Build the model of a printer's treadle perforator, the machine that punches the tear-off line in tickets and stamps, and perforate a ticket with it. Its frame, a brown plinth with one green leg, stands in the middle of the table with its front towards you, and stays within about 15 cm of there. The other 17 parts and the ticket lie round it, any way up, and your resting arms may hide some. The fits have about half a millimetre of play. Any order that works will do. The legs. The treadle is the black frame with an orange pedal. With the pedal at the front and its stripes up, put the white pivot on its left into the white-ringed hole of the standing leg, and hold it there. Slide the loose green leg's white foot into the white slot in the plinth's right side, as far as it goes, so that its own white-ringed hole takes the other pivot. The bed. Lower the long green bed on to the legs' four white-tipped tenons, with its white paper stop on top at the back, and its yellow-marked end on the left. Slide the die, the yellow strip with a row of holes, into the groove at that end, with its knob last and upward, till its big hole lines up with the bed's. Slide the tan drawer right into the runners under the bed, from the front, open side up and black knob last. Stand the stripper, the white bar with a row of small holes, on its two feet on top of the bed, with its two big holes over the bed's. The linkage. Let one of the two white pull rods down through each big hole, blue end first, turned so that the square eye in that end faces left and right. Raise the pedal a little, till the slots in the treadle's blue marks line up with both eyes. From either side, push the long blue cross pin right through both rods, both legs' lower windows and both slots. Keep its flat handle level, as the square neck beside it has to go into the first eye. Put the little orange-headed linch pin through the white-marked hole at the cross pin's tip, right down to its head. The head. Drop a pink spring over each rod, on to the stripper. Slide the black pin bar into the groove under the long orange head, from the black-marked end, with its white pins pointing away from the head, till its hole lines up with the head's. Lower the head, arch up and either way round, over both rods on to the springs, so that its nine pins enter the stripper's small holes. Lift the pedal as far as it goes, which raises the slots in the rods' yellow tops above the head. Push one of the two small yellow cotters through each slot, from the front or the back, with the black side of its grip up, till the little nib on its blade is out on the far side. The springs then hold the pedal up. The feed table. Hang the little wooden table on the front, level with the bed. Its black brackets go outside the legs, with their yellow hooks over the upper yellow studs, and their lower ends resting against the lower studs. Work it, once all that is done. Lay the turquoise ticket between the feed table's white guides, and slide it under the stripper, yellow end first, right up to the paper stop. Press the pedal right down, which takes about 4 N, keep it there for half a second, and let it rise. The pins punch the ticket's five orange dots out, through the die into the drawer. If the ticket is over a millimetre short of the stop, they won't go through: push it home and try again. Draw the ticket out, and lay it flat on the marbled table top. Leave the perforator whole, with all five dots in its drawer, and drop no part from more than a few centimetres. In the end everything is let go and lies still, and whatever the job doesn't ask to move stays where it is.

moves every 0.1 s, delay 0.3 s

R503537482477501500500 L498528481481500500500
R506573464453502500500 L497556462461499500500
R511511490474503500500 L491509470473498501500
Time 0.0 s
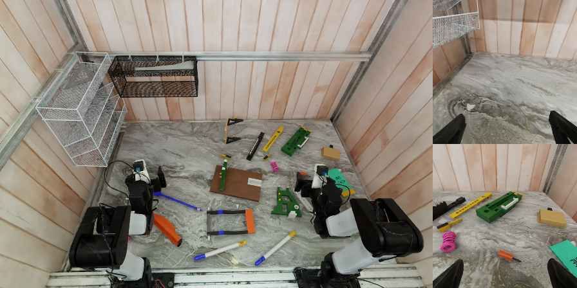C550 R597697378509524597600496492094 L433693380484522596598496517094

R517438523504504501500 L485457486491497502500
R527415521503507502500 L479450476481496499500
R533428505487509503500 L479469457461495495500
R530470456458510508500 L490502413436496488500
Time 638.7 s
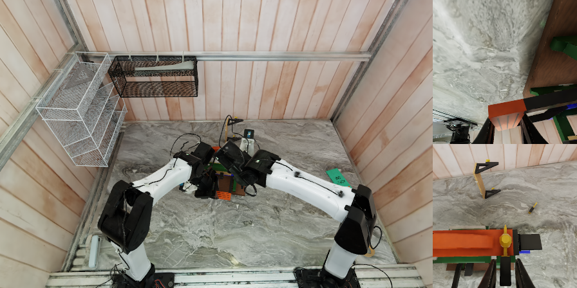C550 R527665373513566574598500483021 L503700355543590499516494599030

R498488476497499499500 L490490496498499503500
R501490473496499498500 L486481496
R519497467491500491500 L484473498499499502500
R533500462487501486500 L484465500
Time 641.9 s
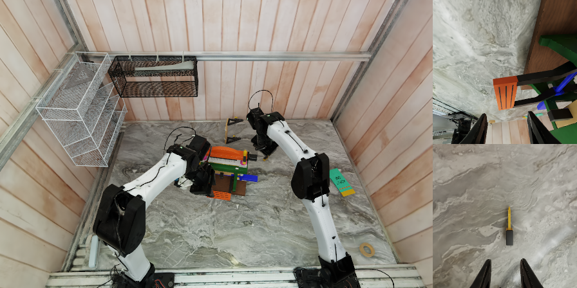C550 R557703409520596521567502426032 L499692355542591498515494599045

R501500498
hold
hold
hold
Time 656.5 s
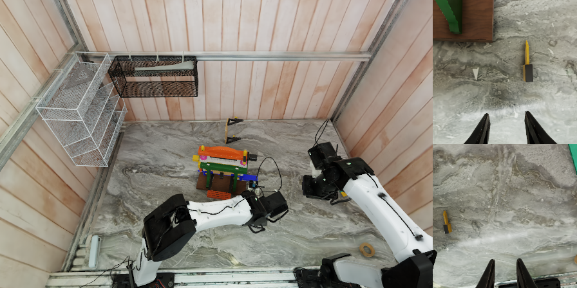C550 R586679345503597525599501485024 L535708339506591540599499488039

R536469481512511497500 L515487510508503497500
R527472484510507496500 L513486509507502497500
R513480492507502497500 L511488508506501497500
R504485498505499498500 L510489507506501497500
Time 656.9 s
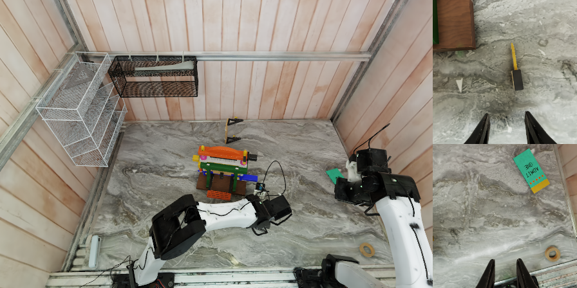C550 R606669339512592538596500471024 L538712341507590543598502480039

R499489501504498500500 L509491506505501498500
R498490502504499500500 L505494504504501499500
R498490503504499501500 L503496502
R498489503504499501500
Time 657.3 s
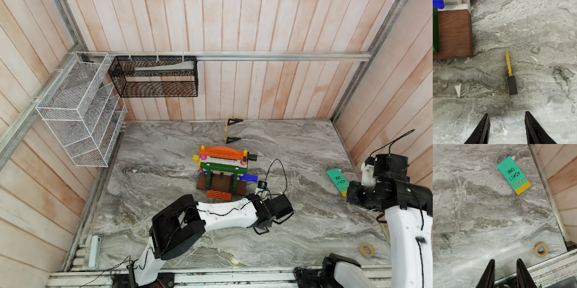C550 R612666335517590541594497466024 L540710342509588546598501479039

R499490502504500501500
R498494501
R499498500
hold
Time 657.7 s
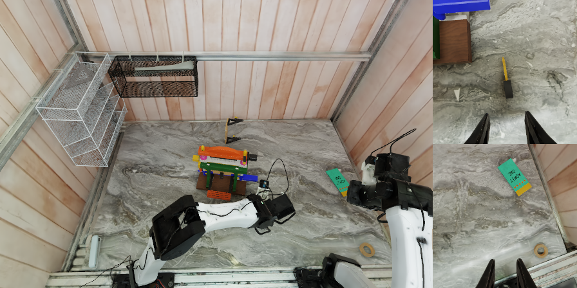C550 R611664336517589542594498467024 L542709343510587549598501478039

hold
hold
hold
L502508506499493499500
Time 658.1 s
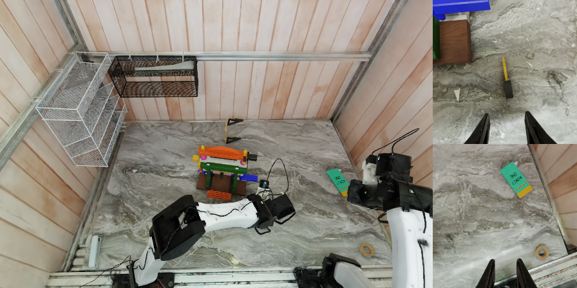C550 R611663336516588544595499468024 L542709343510587549598501478039

L504514511500488498500
L504515512500486498500
L502516511500489499500
L502511510500492499500
L502508510500494499500
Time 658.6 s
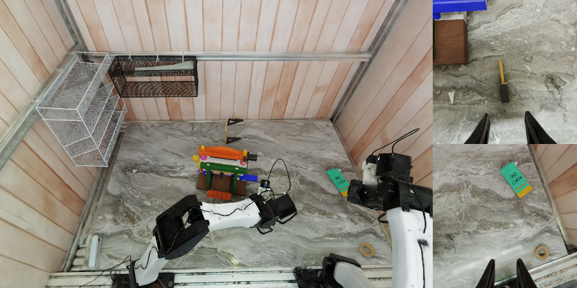C550 R611663336516588544595499468024 L544711344509586549598500482039

L501505509500495499500
L497506509500496500500
L495506509500496500500
L494508509500496501500
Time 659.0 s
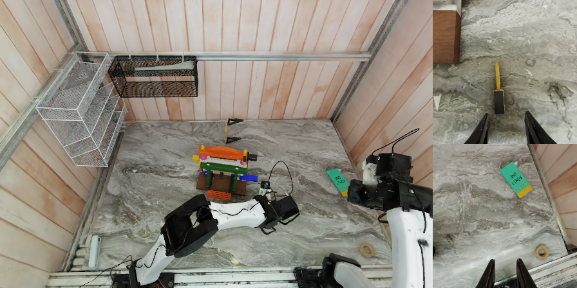C550 R611663336516588544595499468024 L545715345507587550599499487039

L493509509500496501500
L493509508500496501500
L494506507500497501500
L494504506500497500500
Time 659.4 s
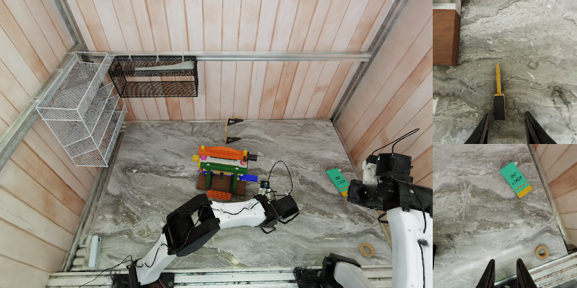C550 R611663336516588544595499468024 L545716346506587550599500488039

L494504505500497500500
L494504505500497501500
L494504504500497501500
L494504504
